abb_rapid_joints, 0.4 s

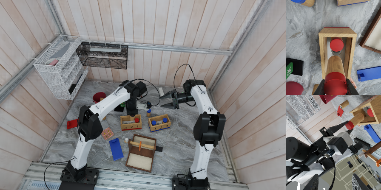R joints 4 120 114 -93 -72 23, 366 -118 263, -13 95 -30, -52 -32 -79, 47. L joints -37 126 124 -88 -1 41, 341 52 154, 2 0 -100, -98 -22 -2, 29. Camera -106 -41 880, 64 4 -77, 9 -100 2
T_ROB_R: MoveAbsJ [4.3,120.3,113.8,-93.4,-71.9,22.9], vmax, fine, tool0;
T_ROB_R: g_MoveTo 47.4;
T_ROB_L: MoveAbsJ [-36.6,125.5,124.1,-87.5,-0.5,40.6], vmax, fine, tool0;
T_ROB_L: g_MoveTo 29.2;

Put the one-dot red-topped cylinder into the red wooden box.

T_ROB_R: MoveAbsJ [4.3,120.1,113.5,-95.2,-71.6,23.1], vmax, fine, tool0;
T_ROB_R: g_MoveTo 48.3;
T_ROB_L: MoveAbsJ [-36.6,125.1,124.3,-88.7,-0.3,40.6], vmax, fine, tool0;
T_ROB_L: g_MoveTo 18.2;
